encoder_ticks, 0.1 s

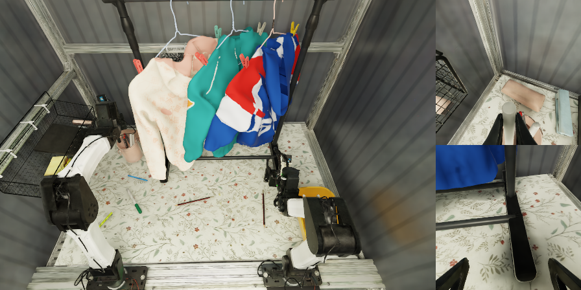R joints -2 88 24 39 4 5, 390 -323 84, 90 -8 -43, -12 -99 -5, 92. L joints 2 106 93 -17 -24 -8, 543 394 261, 78 44 -46, 45 -89 -9, 12. Camera -125 -58 889, 64 0 -77, -2 -100 -1
2024,3052,2318,2492,2092,2100,92,2070,3255,3105,1857,1779,1956,12

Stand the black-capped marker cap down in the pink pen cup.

2024,3052,2318,2492,2092,2100,92,2066,3342,3209,1836,1719,1937,0
